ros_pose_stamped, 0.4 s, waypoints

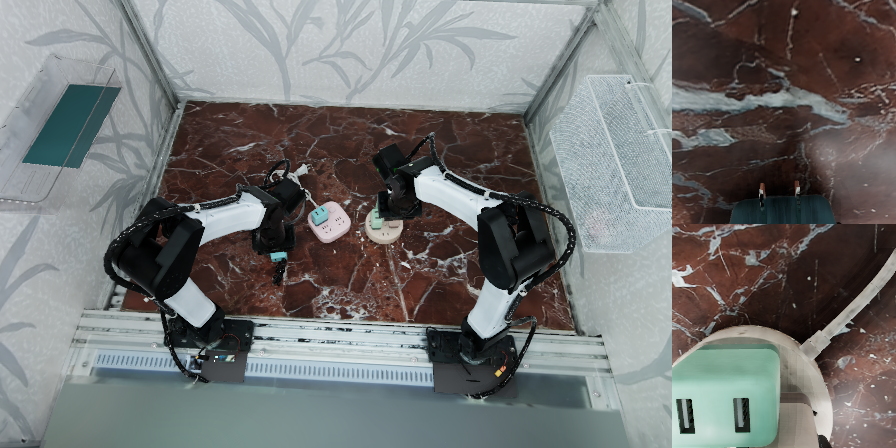R 316 -125 67, 21 0 -98, 9 -100 2, 26. L 223 173 21, 6 1 -100, 20 -98 0, 40. Camera -173 9 922, 47 2 -88, 5 -100 1
right_pose: {position: {x: 0.3163, y: -0.1247, z: 0.0670}, orientation: {x: 0.993, y: 0.047, z: 0.105, w: 0.003}}
right_gripper: {position: 0.0261}
left_pose: {position: {x: 0.2232, y: 0.1727, z: 0.0209}, orientation: {x: -0.994, y: -0.100, z: -0.032, w: 0.004}}
left_gripper: {position: 0.0401}

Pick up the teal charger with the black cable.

right_pose: {position: {x: 0.3001, y: -0.1359, z: 0.0403}, orientation: {x: 0.995, y: 0.049, z: 0.080, w: 0.020}}
right_gripper: {position: 0.0000}
left_pose: {position: {x: 0.2229, y: 0.1729, z: 0.0210}, orientation: {x: -0.994, y: -0.101, z: -0.031, w: 0.002}}
left_gripper: {position: 0.0000}
